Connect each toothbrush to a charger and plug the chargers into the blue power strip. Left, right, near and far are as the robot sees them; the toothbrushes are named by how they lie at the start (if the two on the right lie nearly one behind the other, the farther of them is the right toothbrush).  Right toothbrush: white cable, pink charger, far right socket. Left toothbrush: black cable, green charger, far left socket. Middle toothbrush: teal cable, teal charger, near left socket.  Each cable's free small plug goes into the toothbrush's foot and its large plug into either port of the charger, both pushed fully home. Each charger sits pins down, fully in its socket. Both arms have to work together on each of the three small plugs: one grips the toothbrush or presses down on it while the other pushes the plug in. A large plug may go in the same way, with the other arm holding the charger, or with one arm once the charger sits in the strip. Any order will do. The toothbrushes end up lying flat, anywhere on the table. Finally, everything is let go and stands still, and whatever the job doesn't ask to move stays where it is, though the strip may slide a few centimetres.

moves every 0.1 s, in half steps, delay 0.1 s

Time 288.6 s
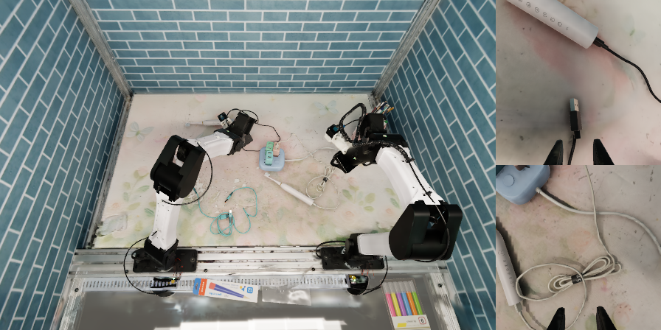C561 R576703365473592530579503561025 L493725407504579562582462543025

L488526501468492503500
L486536488472494503500
L491532494478494501500
L492524499487494499500
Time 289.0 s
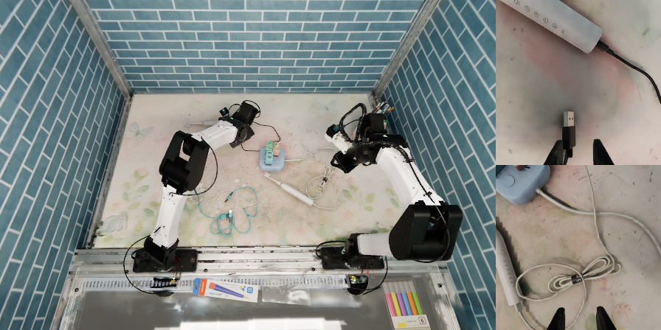C561 R576703365473592530579503561025 L493727410501586551582470549025

L492516506493494497500
L495512506498496497500
L495512506498496497500
L495512504496496498500
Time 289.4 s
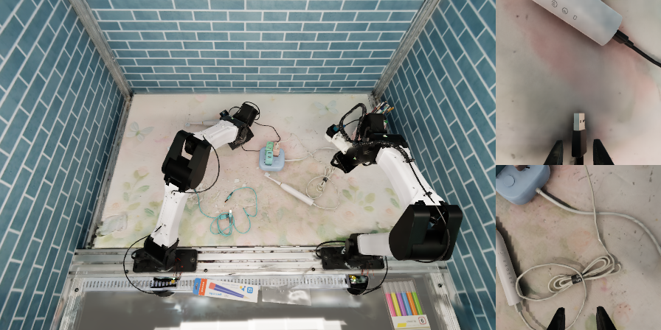C561 R576703365473592530579503561025 L492731409500588547582473551025

L495510504
L495508504
L495508504
L495508504
L495508504
L495508504
L496508501
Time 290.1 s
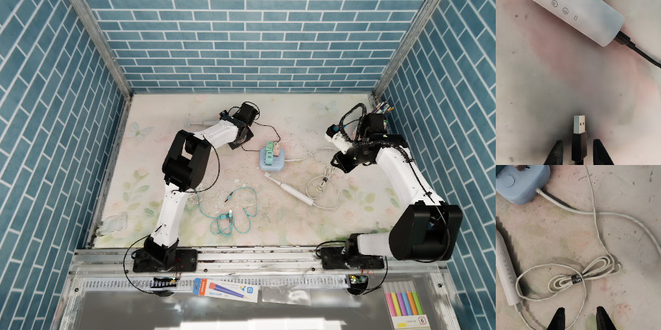C561 R576703365473592530579503561025 L492731409500588547581473551025

L496508498
L496508495
L496508495
L496508495
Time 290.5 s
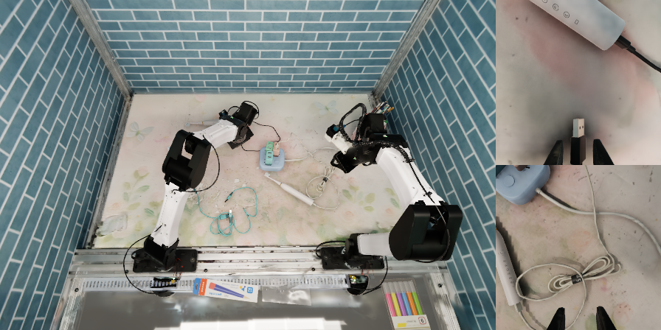C561 R576703365473592530579503561025 L492731410500588547581472552025

L496508495
L496508495
L496508495
L496508495497500502475
L496508495497500502475
L500504497498500501491
L500502497498500501494
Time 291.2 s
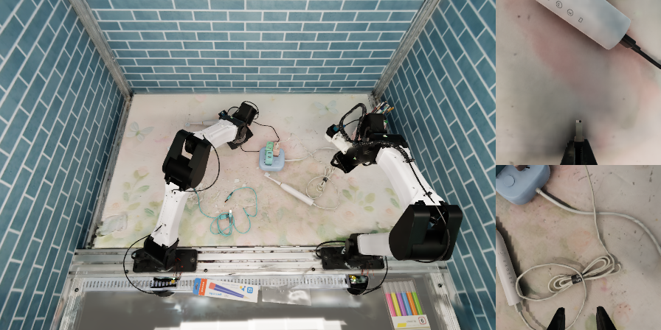C561 R576703365473592530579503561025 L492732410500589546581473553006

L500502497498500501494
L500502497500500500494
L500502497
L500502497
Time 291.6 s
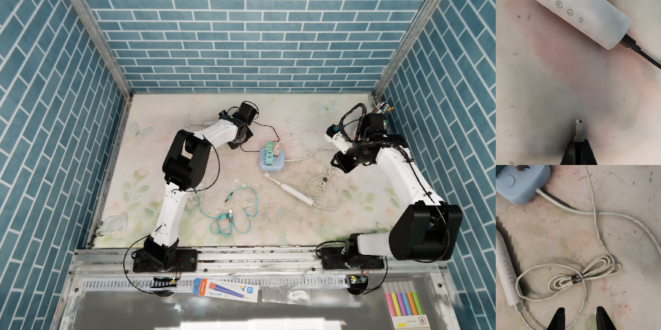C561 R576703365473592530579503561025 L492732410500589546580473553006

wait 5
L500502497
L499504496
L499502496
L499502496
L499502496
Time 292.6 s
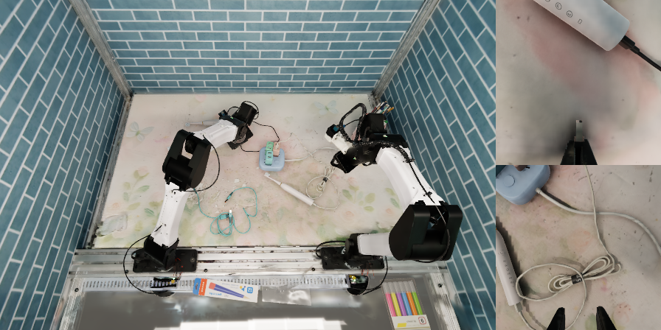C561 R576703365473592530579503561025 L492732410500589546580472553006

L499502496
L499484496
L499464496
L503454493495498494494
L507442493492496486494
L519426492487492472494
L527412493486488461494
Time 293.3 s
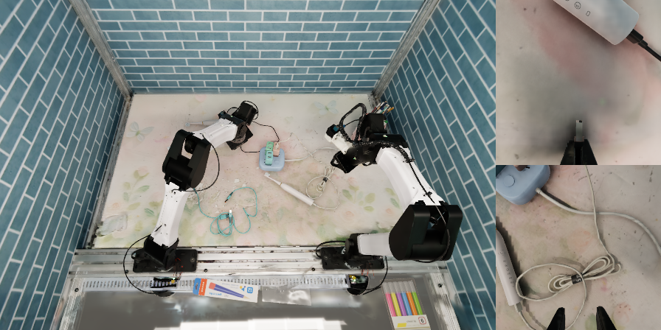C561 R576703365473592530579503561025 L492732408501591542579474555006

L541392492486484453494
L553376494487480448494
L563362494486480446494
L566360489485480444494
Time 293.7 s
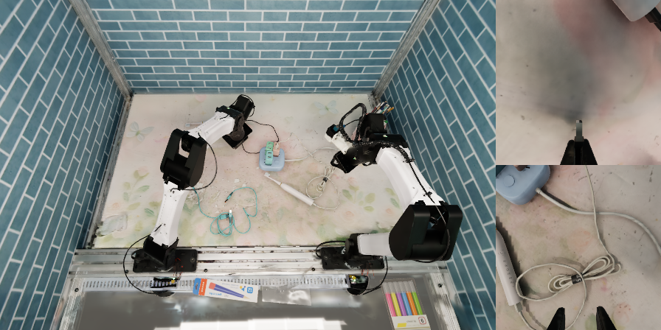C561 R576703365473592530579503561025 L495727404513595528569471566006

L566366485481480447494
L561376478478478449494
L560388477474478450494
L559402475471480452494
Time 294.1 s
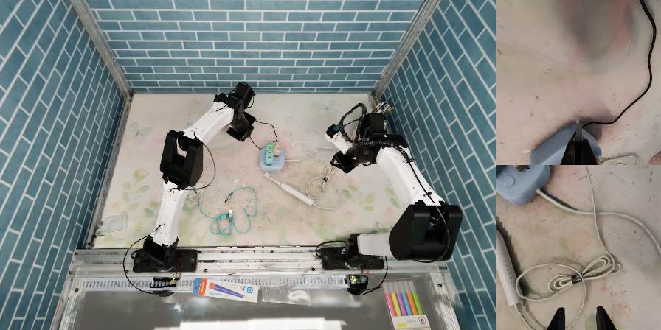C561 R576703365473592530579503561025 L503714401530593519554466577006

L557420474467480455494
L557434474464482457494
L558442471461482456494
L559440472461482456494
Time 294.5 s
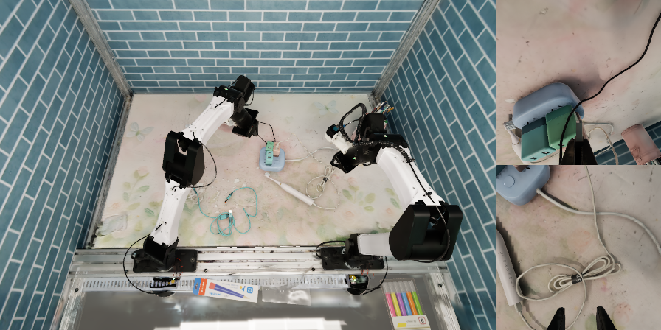C561 R576703365473592530579503561025 L510708397545589507540473588006

L562440470461484456494
L565438470462486458494
L552440480475490466494
L544444483474492467494
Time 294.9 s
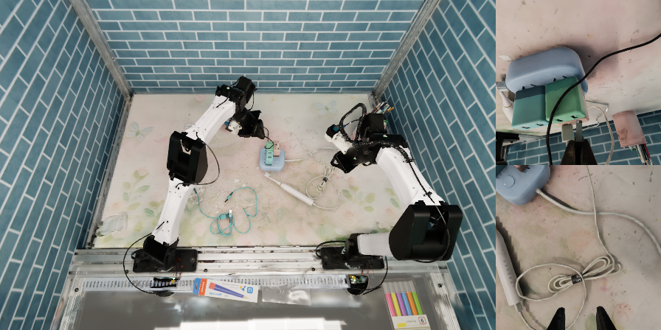C561 R576703365473592530579503561025 L517707393558581493528488595006

L539446486470490465494
L537454490471492467494
L531462492473492470494
L523466498485494476494
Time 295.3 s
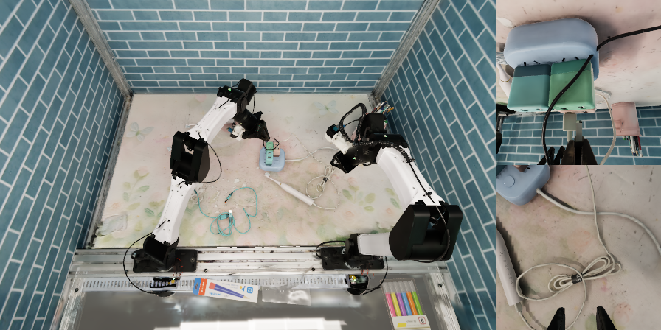C561 R576703365473592530579503561025 L521707390566573484522502598006

L518464502496498481494
L515468504501500484494
L515470507505500486494
L513476508506500488494
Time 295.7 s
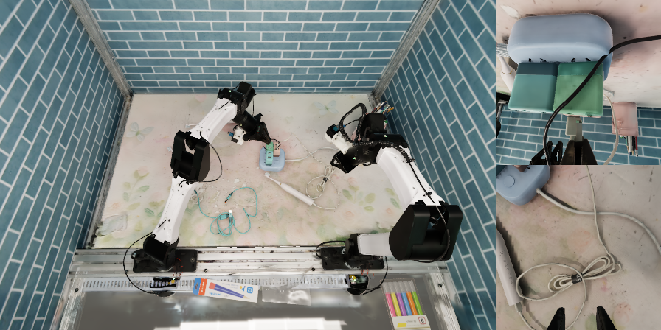C561 R576703365473592530579503561025 L522708389569569480520509598006

L512480506506500488494
L511472509508500487494
L514464509511500487494
L511460512512500489494
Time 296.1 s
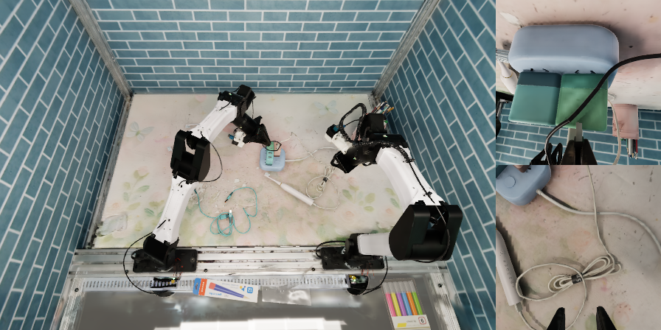C561 R576703365473592530579503561025 L522711388570567478520511597006

L511460512514500492494
L511460512515500494494
L511460512514500495494
L508462511514500495494
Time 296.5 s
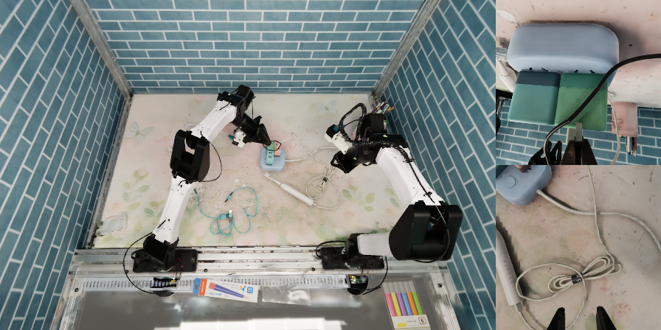C561 R576703365473592530579503561025 L522711389572566478520511597006

L505462511512500496494
L504464509511500495494
L505464506508500494494
L504470502505502494494
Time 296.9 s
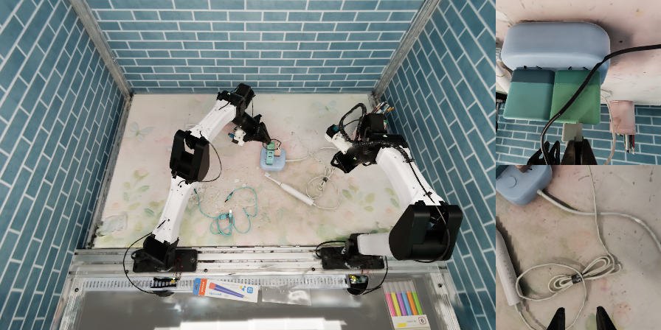C561 R576703365473592530579503561025 L522709390572567481519507598006

L503484498
L502498496
L500504493
L500504493
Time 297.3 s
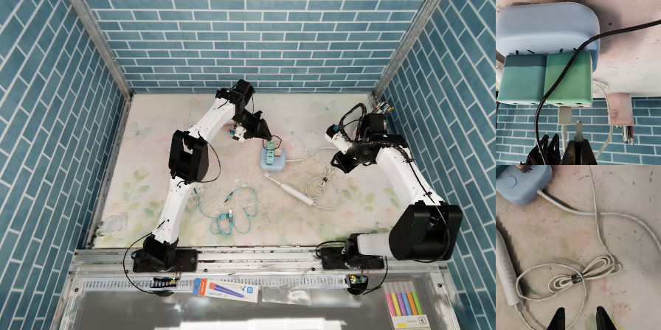C561 R576703365473592530579503561025 L523706391573566484519503598006

L501504494
L501504494
L500504497
L502506499
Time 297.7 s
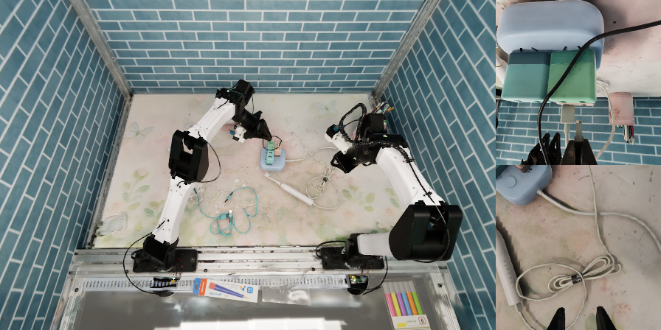C561 R576703365473592530579503561025 L523706391573566483519504598006

L500506500
L500506500
L500508500
L500508500
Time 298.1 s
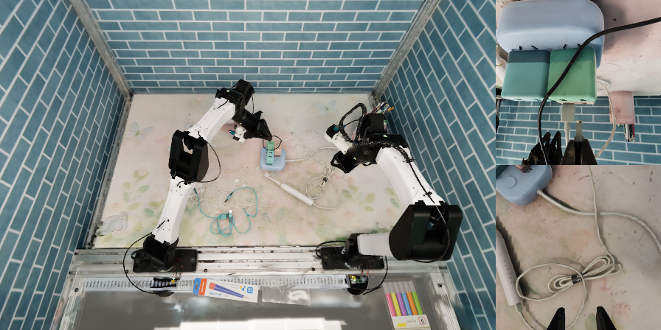C561 R576703365473592530579503561025 L523705391573565482520504598006

L500508500
L502508499499500498494
L502510499499500496494
L506514498499500488494
L509512499503500483494
L512496503506500481494
L510484510509498486494
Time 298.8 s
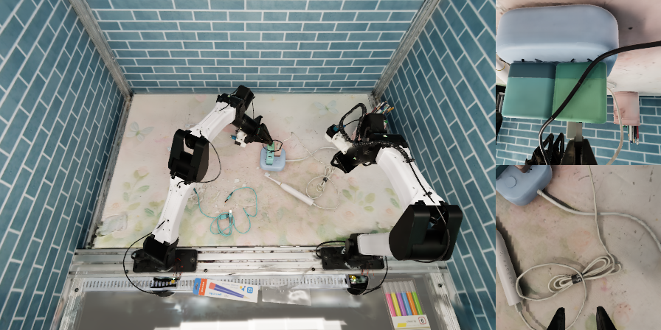C561 R576703365473592530579503561025 L524710389577561479522506597006

L504484512509496491494
L500486510506496495494
L497486510507494500494
L495486511506494501494
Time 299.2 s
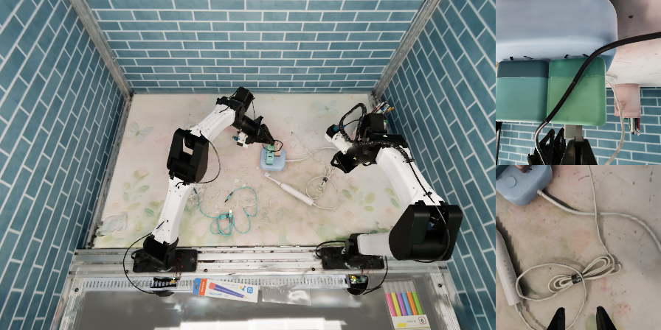C561 R576703365473592530579503561025 L526710389580556479523503597006

L495486511506494501494
L494486509504496502494
L495488506
L495492504
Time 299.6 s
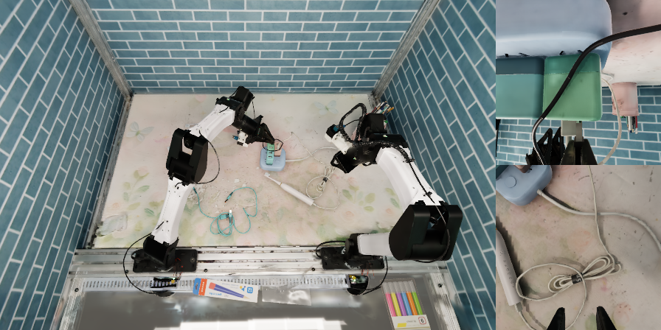C561 R576703365473592530579503561025 L526709389580557481521502598006

L497494502
L498496501
hold
hold
hold
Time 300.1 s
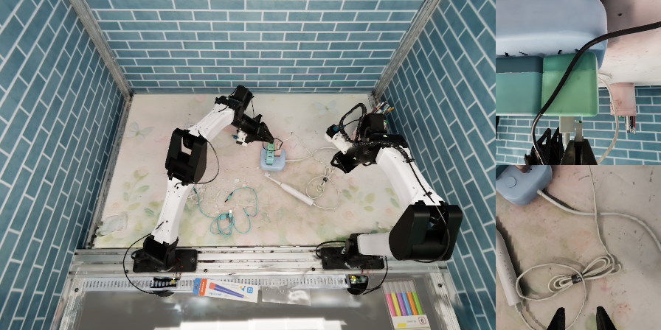C561 R576703365473592530579503561025 L525708390580557482521502598006

hold
hold
hold
hold
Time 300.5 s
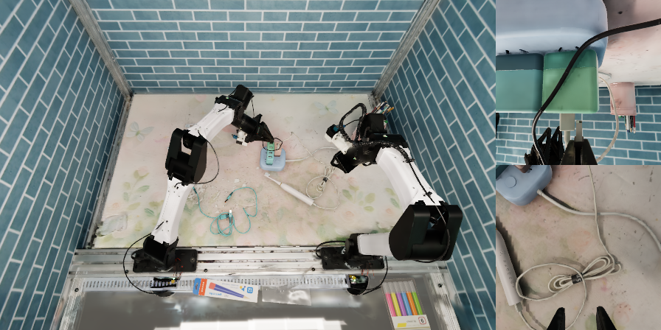C561 R576703365473592530579503561025 L525708390580557482521502598006

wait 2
L498502501
L495502504
L496508505
L497516502
L500524500
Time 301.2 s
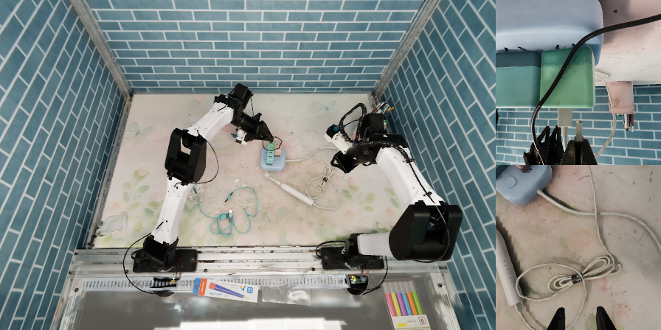C561 R576703365473592530579503561025 L524707391580557483520501598006

L502530499
L502536499
L502542496
L501544494
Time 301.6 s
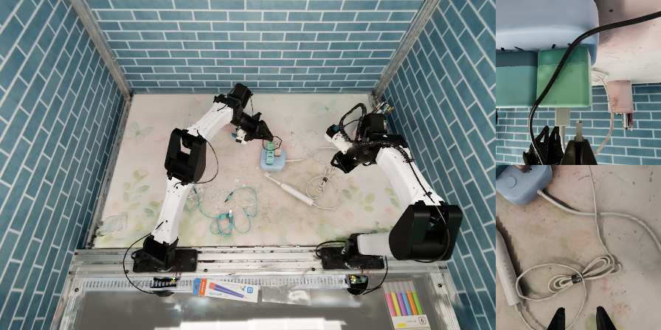C561 R576703365473592530579503561025 L525707391580557484520500598006

L501542494
L496550495495500506494
L491562494493500510494
L482588488490498520494
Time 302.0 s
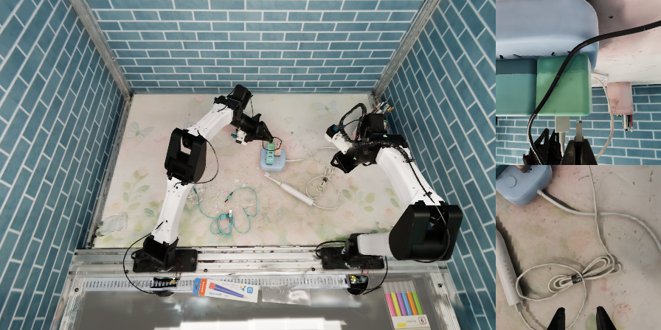C561 R576703365473592530579503561025 L524709391580557484520500598006

L475606486484496526494
L477606485484498526494
L481594487486498522494
L483586487487498519494
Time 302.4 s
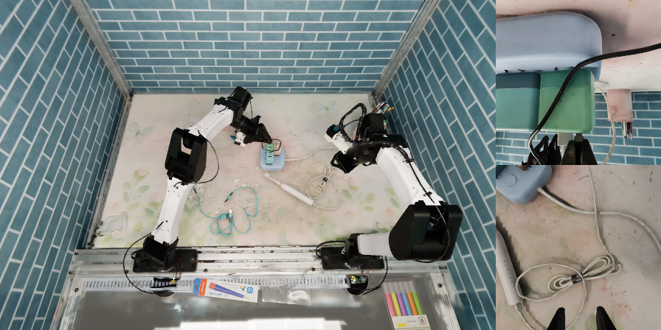C561 R576703365473592530579503561025 L524711391579560484519501598006

L483586487487498519494
L483586487487498519494
L490566490491500511494
L497544492494502505494
L504522495496502498494
L508502497500504493494
L506504495498504494494
L506506495498504494494
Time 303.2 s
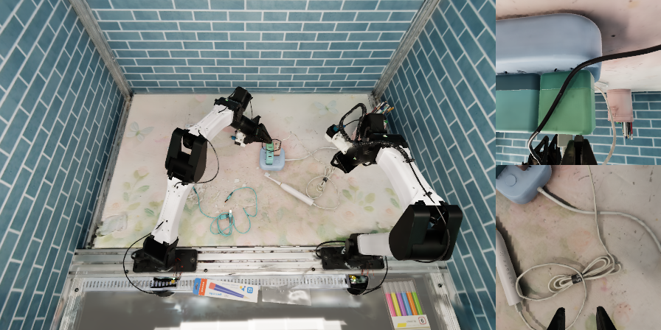C561 R576703365473592530579503561025 L524711391579559484519501598006

L506506495
L505508496
L505510496
L505510496
